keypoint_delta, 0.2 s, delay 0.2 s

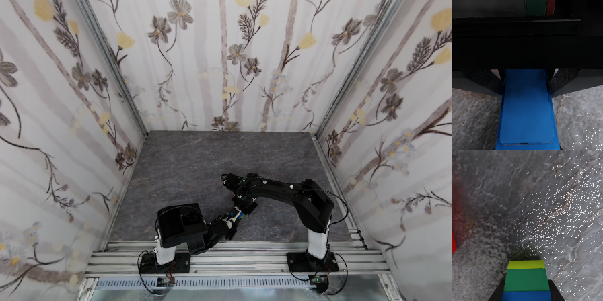R 94 866 344, 2 100 -1, 71 -2 -71, 31. L 60 883 308, 64 43 64, 70 1 -71, 31. Camera 899, 1 77 64, 100 -1 0

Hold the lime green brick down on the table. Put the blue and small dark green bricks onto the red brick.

R500481500505500492488501508 L499503500490503508506502492
